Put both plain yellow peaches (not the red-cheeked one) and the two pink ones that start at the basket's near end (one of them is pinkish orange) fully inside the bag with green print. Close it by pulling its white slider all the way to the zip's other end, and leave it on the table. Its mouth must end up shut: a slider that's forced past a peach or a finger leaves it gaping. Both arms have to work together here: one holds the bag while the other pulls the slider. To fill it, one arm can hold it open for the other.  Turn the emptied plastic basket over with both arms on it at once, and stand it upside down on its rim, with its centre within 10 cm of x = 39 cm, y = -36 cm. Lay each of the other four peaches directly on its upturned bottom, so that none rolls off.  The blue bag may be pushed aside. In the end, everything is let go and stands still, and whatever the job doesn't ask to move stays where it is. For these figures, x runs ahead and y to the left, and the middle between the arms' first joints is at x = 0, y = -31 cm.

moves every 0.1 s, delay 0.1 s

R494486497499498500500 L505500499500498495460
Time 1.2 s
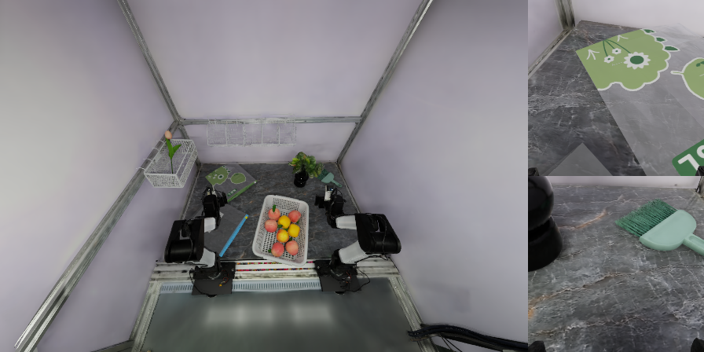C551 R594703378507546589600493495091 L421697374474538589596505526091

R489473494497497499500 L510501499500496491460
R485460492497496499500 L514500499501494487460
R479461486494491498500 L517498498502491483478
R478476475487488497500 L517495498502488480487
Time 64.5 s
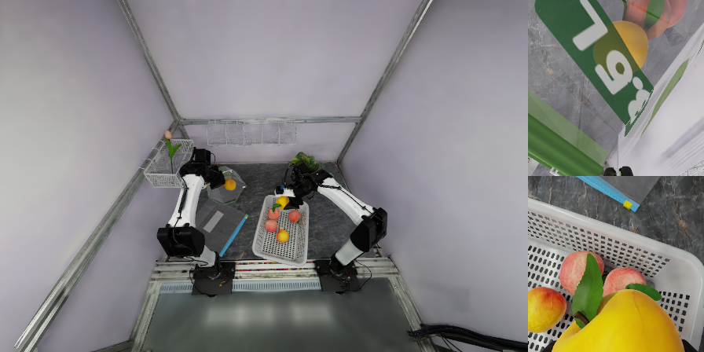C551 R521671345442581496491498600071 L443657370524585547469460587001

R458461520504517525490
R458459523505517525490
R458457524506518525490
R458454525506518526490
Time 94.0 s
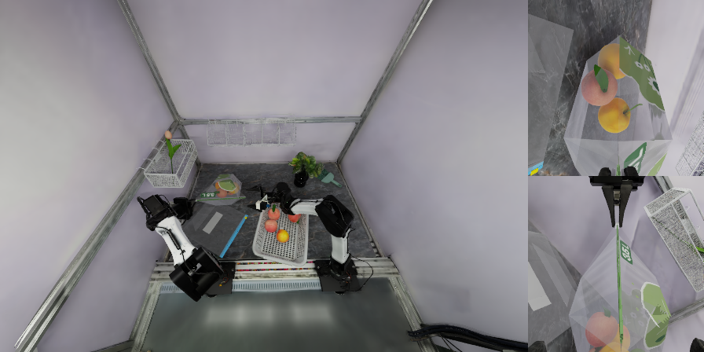C551 R476670351400503499497420560090 L408668344519560578503420560007

R499502499 L504501499
R512500499 L503501499
R526499500 L502501499
R538499500500500496500
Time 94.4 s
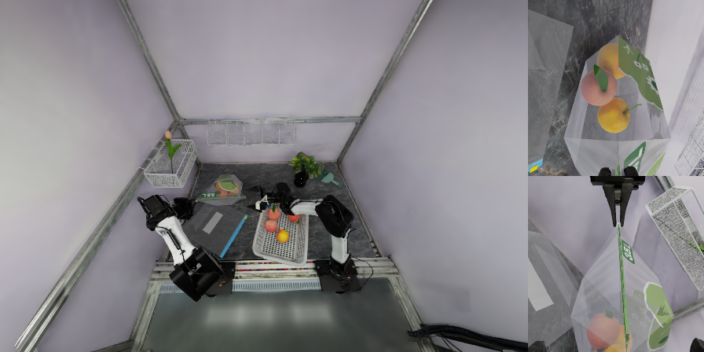C551 R477672350400505499496421562090 L409668344520560578502420560007

R543495501501500493500
R539497500501500487500
R532505495500500482500
R527518492497500477500 L500514503501498501494
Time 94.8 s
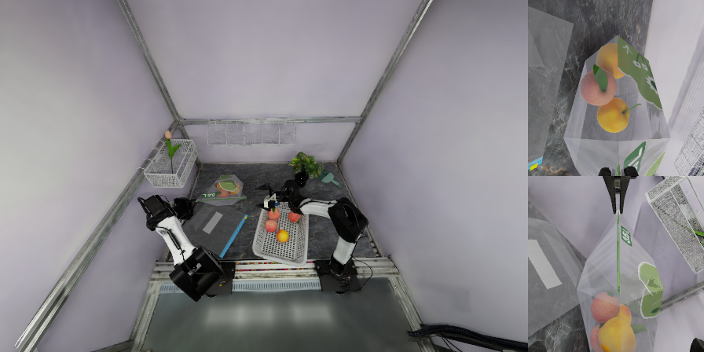C551 R488669351401511503493422562090 L409668344521559578502420560007

R526525493495500474500 L501527506503496501494
R527525497495501472500 L500537510504494501494
R529523499496502472500 L495535514506492502494
R531521497496503472500 L488530519508490504494
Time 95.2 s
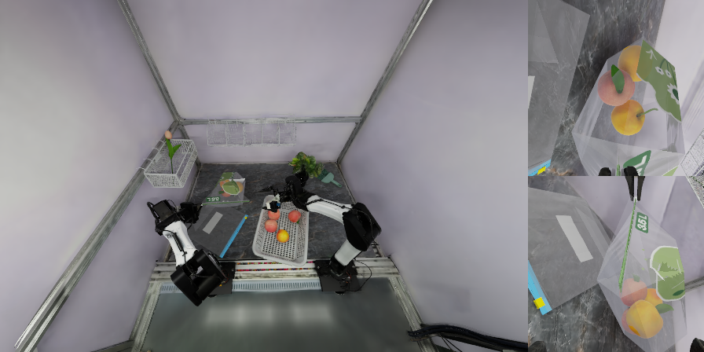C551 R495674350407537504474429565090 L414681344523559578499420560007

R532521495496503472500 L485528522509489506494
R533520495495502472500 L482525527509489507494
R533518495495502472500 L480523531509488507494
R533517496495502473500 L477521536509488506494
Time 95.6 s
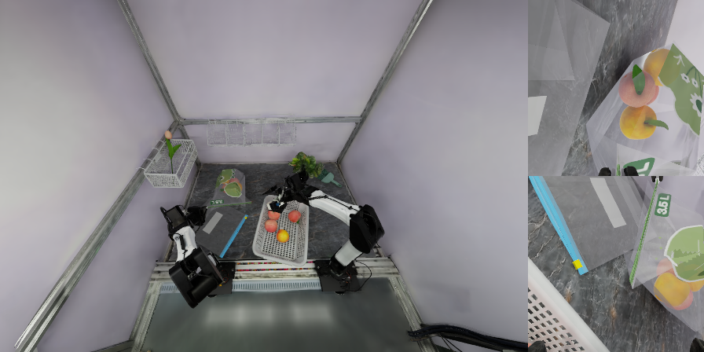C551 R503678349420560505459440569090 L415694349519555581497417556007

R534519495495502472500 L476521537508488505494
R534522494494503472500 L473520539507487505494
R533524494493503472500 L473518541506487505494
R525522495494501479500 L476509530506488504494
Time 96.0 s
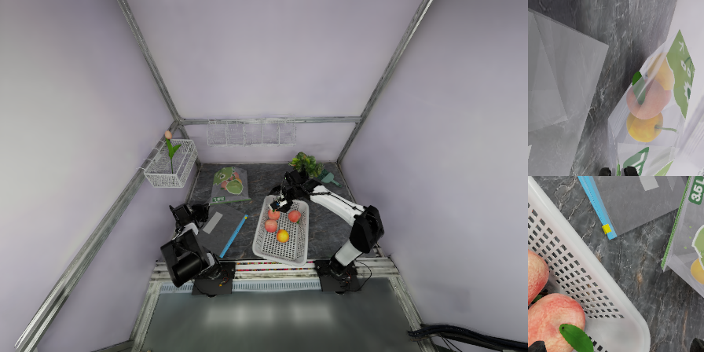C551 R510680349435576507451451572090 L413702358516551584497415552007

R523520495494500480500 L476507527505488504494
R521517495495500482500 L476506526504488503494
R519514496495500483500 L478508528503490503494
R513511496496499487500 L480504522503491502494
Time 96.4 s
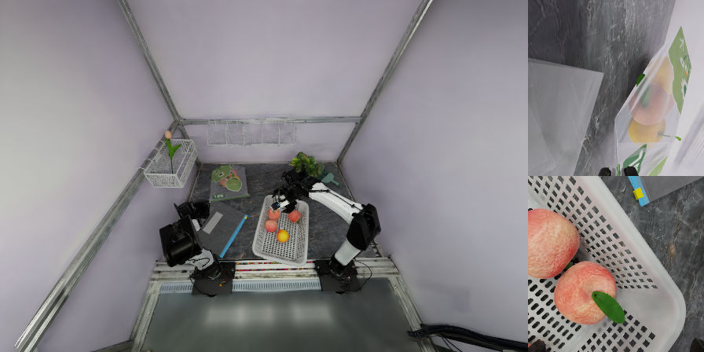C551 R517684349453588506445465576090 L410707366512548587496413549007

R508509496496498492500 L481504518502491502494
R504507496497498495500 L482504516502491502494
R501505497497497498500 L483505517501491502494
R499504498498497499500 L483505516501492501494
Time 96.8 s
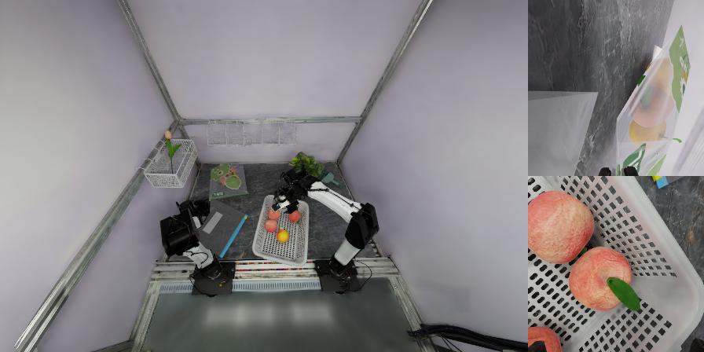C551 R520685348459591505444470577090 L409708370509546588496412547007

R499504498498497499500 L484505514501492501494
R499503498498497500500 L484506513501492501494
R498502498 L486506513500492501494
R498500499 L486506512500492501494
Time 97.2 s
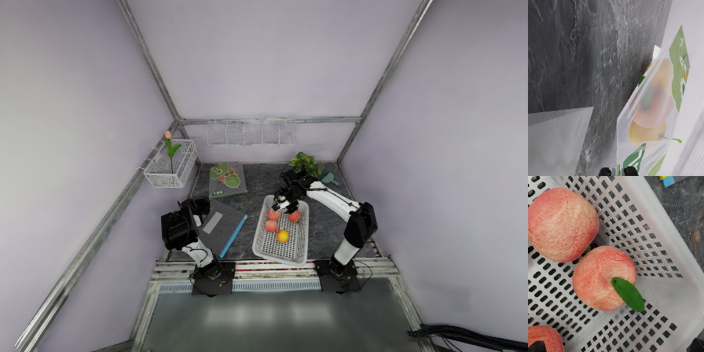C551 R520687348460592504442472576090 L408709372508545589496411546007

R498499499 L486505510499493500494
R498499499 L487504507499493500494
L487504505499493500494
L488504504499493500494
